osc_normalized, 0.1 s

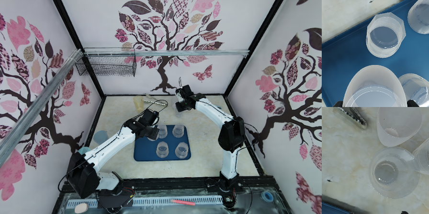R 465 -90 168, 52 17 -84, 36 -93 4, 40. L 271 106 175, 44 -24 -87, -48 -88 0, 57. Camera -132 69 878, 64 -2 -76, -3 -100 1

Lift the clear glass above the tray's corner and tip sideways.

[0.027, 0.008, -0.019, 0.000, 0.000, 0.000, 0.13, 0.017, -0.010, -0.021, -0.010, -0.009, -0.002, 0.63]
